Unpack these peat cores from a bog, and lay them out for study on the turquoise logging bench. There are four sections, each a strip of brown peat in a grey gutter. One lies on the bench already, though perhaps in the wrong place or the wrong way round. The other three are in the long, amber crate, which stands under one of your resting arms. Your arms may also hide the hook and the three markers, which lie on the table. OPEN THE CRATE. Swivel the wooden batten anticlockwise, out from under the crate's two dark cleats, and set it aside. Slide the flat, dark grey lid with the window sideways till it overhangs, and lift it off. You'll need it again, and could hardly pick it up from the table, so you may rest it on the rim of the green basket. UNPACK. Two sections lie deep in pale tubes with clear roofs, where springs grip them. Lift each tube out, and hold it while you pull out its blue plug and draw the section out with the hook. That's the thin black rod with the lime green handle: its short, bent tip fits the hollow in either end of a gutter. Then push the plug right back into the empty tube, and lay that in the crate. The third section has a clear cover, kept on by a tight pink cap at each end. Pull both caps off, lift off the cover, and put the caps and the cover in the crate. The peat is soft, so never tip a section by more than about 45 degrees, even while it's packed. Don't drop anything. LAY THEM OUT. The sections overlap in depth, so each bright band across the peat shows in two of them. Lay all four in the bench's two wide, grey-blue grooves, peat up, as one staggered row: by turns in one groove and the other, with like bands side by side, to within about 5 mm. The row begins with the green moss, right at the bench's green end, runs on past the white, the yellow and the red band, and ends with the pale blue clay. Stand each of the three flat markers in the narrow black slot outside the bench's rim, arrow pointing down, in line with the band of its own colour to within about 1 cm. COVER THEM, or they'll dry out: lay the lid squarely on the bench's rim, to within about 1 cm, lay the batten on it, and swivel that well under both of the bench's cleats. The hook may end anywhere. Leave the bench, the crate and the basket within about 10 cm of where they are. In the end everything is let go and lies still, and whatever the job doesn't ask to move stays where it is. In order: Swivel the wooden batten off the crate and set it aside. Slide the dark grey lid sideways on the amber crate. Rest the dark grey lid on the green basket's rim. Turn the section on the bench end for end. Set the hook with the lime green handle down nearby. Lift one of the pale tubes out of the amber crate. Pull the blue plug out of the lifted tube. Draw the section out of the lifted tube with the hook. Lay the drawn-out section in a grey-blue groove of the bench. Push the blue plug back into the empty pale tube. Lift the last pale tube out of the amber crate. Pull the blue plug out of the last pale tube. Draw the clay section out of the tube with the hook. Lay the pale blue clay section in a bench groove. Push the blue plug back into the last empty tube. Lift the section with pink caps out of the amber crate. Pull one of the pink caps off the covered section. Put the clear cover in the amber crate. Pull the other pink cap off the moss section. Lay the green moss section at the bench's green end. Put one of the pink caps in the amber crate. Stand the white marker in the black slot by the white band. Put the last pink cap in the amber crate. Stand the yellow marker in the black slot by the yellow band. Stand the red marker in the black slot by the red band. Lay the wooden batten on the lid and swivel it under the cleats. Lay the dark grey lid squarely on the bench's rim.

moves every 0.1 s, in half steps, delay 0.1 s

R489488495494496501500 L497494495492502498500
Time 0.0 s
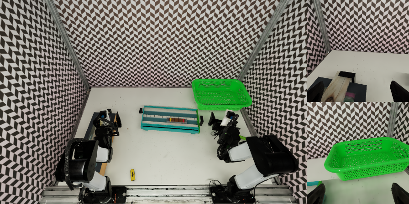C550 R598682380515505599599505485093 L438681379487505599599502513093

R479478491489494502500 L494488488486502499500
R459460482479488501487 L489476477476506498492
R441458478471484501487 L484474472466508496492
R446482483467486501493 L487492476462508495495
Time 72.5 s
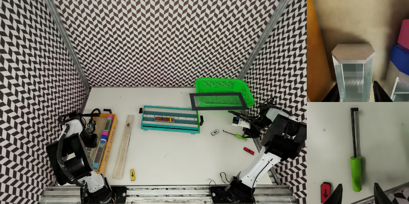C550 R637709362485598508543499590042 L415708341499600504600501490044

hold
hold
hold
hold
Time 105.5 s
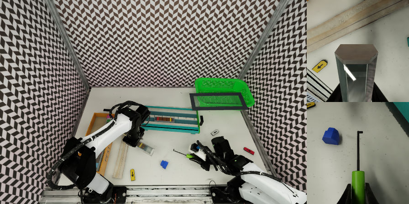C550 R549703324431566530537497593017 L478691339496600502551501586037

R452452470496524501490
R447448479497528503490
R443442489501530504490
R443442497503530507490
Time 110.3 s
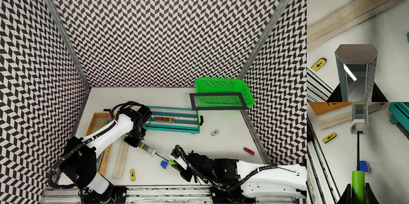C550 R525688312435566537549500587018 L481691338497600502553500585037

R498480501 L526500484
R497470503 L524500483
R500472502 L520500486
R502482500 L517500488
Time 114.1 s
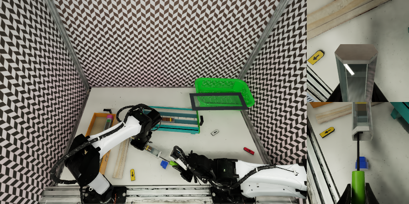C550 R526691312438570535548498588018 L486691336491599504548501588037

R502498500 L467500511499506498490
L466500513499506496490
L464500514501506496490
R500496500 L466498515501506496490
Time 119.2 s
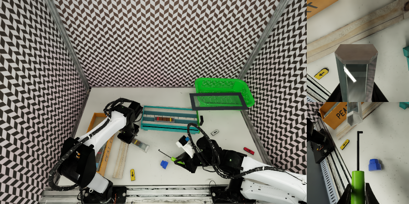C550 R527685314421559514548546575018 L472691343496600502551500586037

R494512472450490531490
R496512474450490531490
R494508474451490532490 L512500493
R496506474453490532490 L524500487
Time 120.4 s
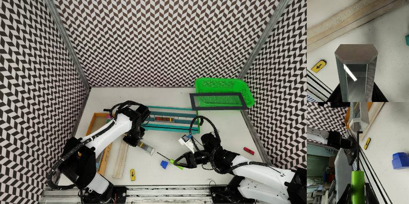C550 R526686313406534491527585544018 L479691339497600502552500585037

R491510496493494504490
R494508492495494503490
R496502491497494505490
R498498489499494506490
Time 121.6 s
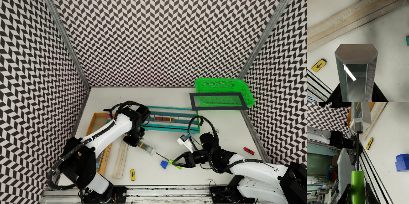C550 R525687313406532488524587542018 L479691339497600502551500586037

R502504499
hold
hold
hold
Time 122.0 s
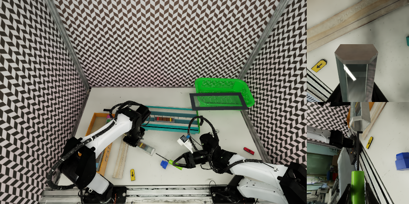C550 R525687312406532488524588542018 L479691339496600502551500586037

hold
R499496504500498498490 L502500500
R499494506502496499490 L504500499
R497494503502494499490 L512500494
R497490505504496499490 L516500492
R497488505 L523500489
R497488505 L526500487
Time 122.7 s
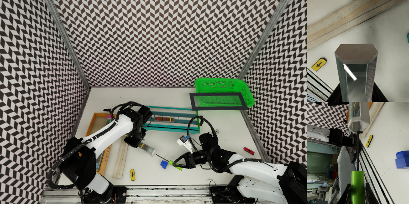C550 R525688312407533486524588542018 L481691338496600502552500585037

R497476505 L527500488
R494462507 L527500490
R497462505 L525500491
R497474503 L524500495
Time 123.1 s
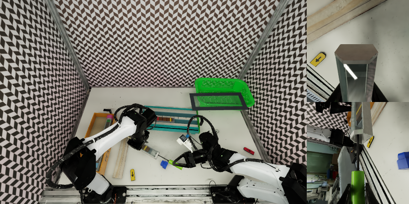C550 R525685312407533486524587542018 L485691335497600502553500585037

R500488502 L521500497
R497490503 L521500499
R497490503 L521500497
R497490503 L523500497
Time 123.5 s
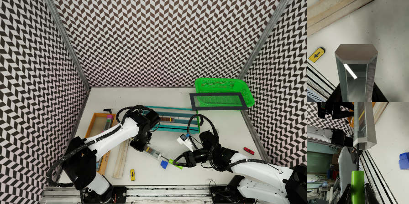C550 R525684312407533486525587542018 L488691333497600503552500585037

R497492503 L526500494
R497494503 L526500494
R498494501 L519502498
R500498502 L510502500
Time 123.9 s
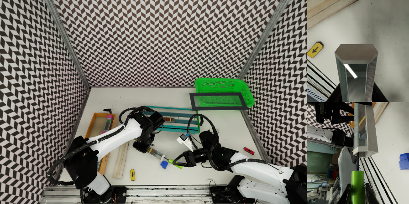C550 R525684312407533486525587542018 L491691331497600503552499585037

R500502502 L505504503
R500508502 L505504505
R500514502 L505504505
R500520502 L505504505
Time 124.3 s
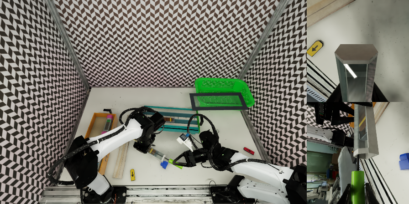C550 R525684312407533486525587543018 L492691331497600503552499586037

R500520502 L503502505
R502522500
R502524499
R505524497
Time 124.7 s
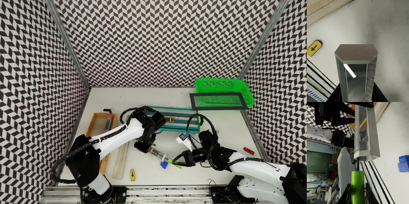C550 R524685313407533486524587544018 L492691332496600502551500586037

R505522495
R507520496
R507520496
R508520494
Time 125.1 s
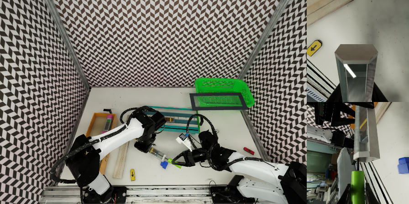C550 R524685313406532486523586545018 L492691332496600502551500586037

R508520494
R506520493
R505518495495500497490
R503512497495500497490
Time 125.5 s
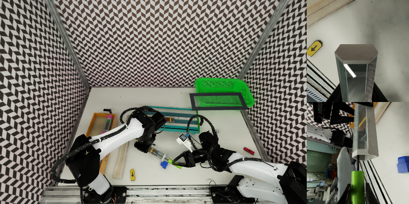C550 R524687312406532486523586545018 L492691332496600502551500586037

R500500502
R500500500
hold
R503504495497498497490 L486500505500500502490
R505508489493498496490 L469500511503500507490
R506512485491496496490 L455500518504498511490
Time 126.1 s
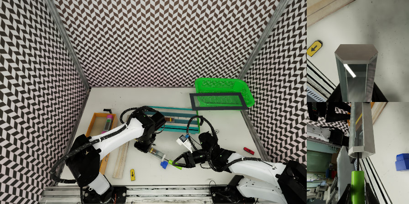C550 R525687312406532485523587544018 L492691332496600502551500586037

R508514481489494495490 L444500520505500515490
R508514481489494495490 L440500521505500514490
R508514481489496495490 L440500521505502514490
R506512483491496496490 L444500520504504509490
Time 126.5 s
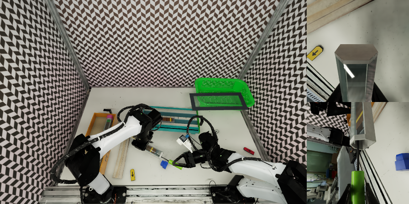C550 R525688312406532486523587544018 L488691335495600502549501587037

R503510486493496496490 L449502517505504505490
R503508486493496496490 L448502519505504505490
R503508486493496496490 L448502519505504505490
R505508487493496496490 L448502519505504505490
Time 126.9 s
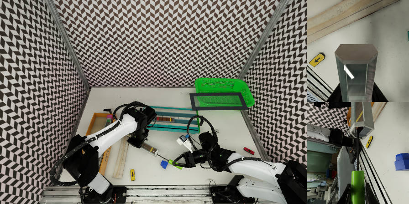C550 R525688312406532486523587544018 L483691338494600501549501587037

R505508487493496496490 L453502518505504505490
R503508486493496496490 L458502515505504505490
R503508486493496496490 L462500514505504505490
R505508489493498496490 L464500512507504506490
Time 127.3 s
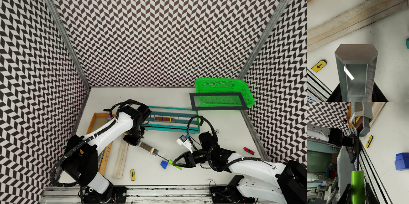C550 R525688312407533485523587543018 L478691340494600501549502587036

R504506493495498497490 L467500511507504506490
R504506493 L466500513507502504490
R503504497 L468498513507502504490
L473498512507500504490
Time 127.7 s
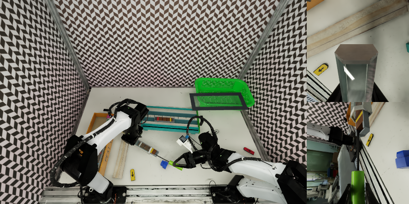C550 R525688311407533484523588542018 L475692341494600501550503586036

L480496508507502504490
L484496507508502502490
L491496504506500499490
R499498504 L493496503
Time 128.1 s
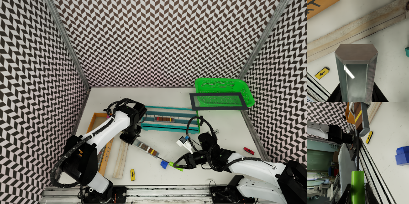C550 R526689310408534482524588540017 L473692342491600502551503586037

R499498506 L494498501
R499498506 L496498501
R499498506
R497500503
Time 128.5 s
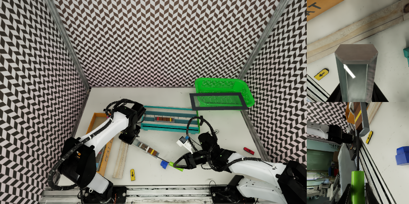C550 R526689310408534482524588540017 L472691342492600504550501586037

R497500503
R497500503
R499498504
R499498504
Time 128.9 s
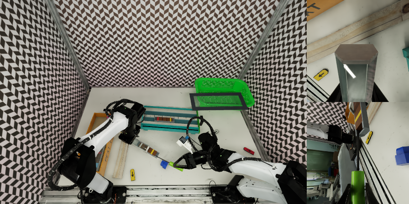C550 R526689311408534482524588540017 L472691343492600504550500586037

R499498504
R499498504
R497498503
hold
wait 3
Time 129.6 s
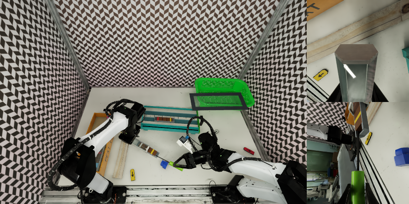C550 R526689311407534483525588541017 L472691343492600505550500586037

hold
hold
R497490505503502503490 L503502497497502495490
R495482513507504504490 L505502495494504490490
R495474511507504504490 L505502497494504490490
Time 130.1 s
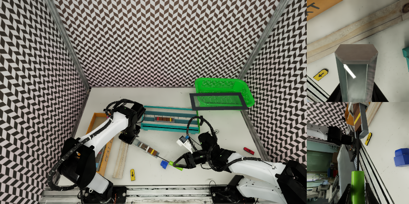C550 R526689311407534484525588541018 L472691343493600504551500586037

R496468509505502503490 L504500499496502493490
R496464507505502503490 L504500499
R497466505
R497466505
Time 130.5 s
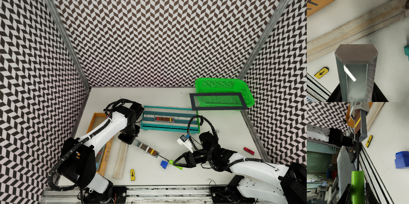C550 R525687312407533486525587542018 L473691342496600502551500586037

R495466503
R495464503
R495466503
R495470503
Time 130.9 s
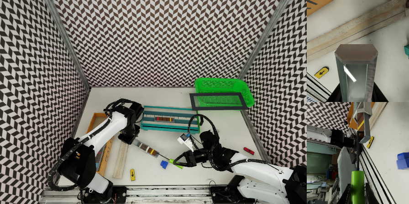C550 R525684313407533487525587543018 L473691342497600502551500586037

R496478501
R496480501
R496480501
R496480501
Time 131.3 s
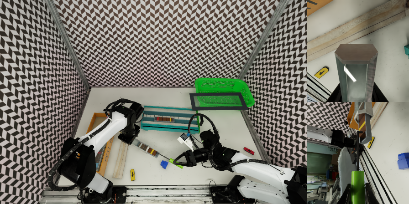C550 R525684313407534487526587542018 L473691342497600502551500586037

R496480501
R498486501
R500494500
hold
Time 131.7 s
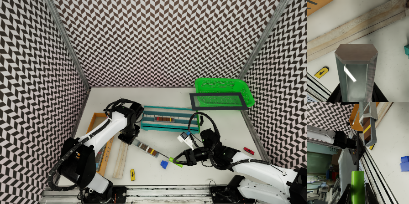C550 R525681313406533487524587543018 L473691342497600502551500586037

hold
hold
hold
R514494501
R531492501
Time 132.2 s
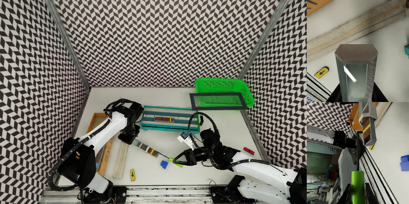C550 R525681313407533487525587543018 L473691342497600502551500586037

R536488514510506502490
R534488531520514503490
R527494543528520502490
R522504554534526502490
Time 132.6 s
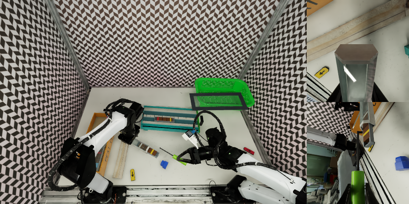C550 R530678316405532493525585547018 L473691342497600502551500586037

R525520561539530501490
R530532566543532502490
R539538569549530501490
R545538570555528503490
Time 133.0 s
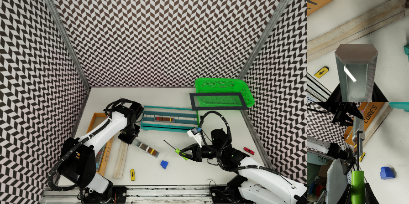C550 R533680323405530510531577556017 L473691342497600502551500586037

R552542566560522500490
R556548558563516496490
R540530540550508495490
R539528526550500489490
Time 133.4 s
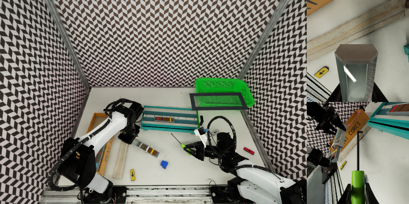C550 R542689333409528529541563566017 L473691342497600502551500586037

R544530521553494484490
R540536513541494485490
R544554504535490475490
R544556496534484467490
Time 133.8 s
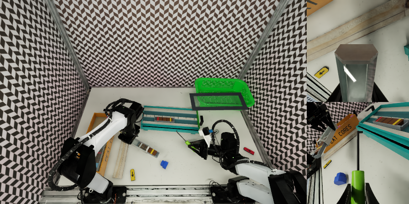C550 R549693338411529536546545577017 L473691342497600502551500586037

R551566491530484458490
R552570488524484452490
R548572478518482449490
R548576472513486445490
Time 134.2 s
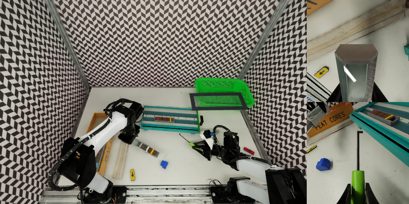C550 R556700339416539537548523585018 L473691342497600502551500586037

R535564471504490458490
R534560471501494461490
R535552475502496464490
R534546479502498466490
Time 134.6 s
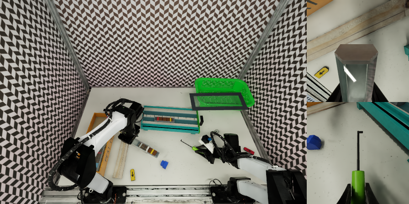C550 R561708336424554536546508588018 L473691342497600502551500586037

R527546482501500471490
R521546482497500479490
R516544483493500484490
R513542480492502490490
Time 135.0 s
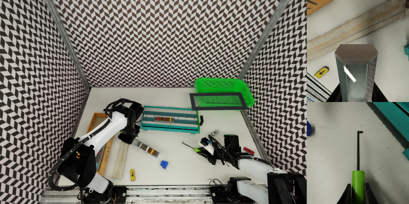C550 R564711336431562537546498589018 L473691342497600502551500586037

R510540482493502494490
R508538483495502497490
R506538485495500497490
R503532486
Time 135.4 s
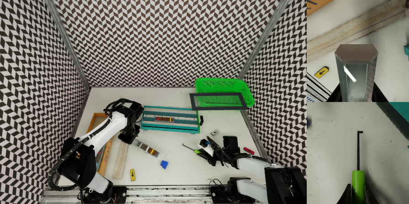C550 R565715335432564536546499589018 L473691342497600502551500586037

R503524488
R505518487
R506518485
R504518482
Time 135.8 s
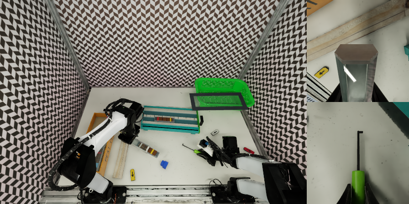C550 R565716336432564537546497589018 L473691342497600502551500586037

R502518482494502499490
R502516484494502499490
R502510490
R503506495
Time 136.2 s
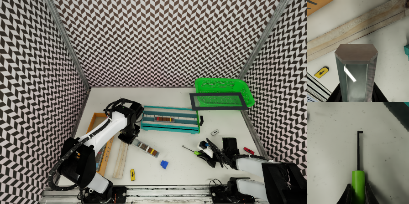C550 R565717335433564536546498589018 L473691342497600502551500586037

R504508493
R502506492
R502506492
R502506492496500499520
R502508492496500499520
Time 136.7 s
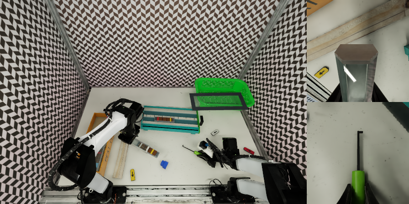C550 R565717335433564537546497589019 L473691342497600502551500586037

R501506494496500499515
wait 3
R500494502
R500488502
R500478502
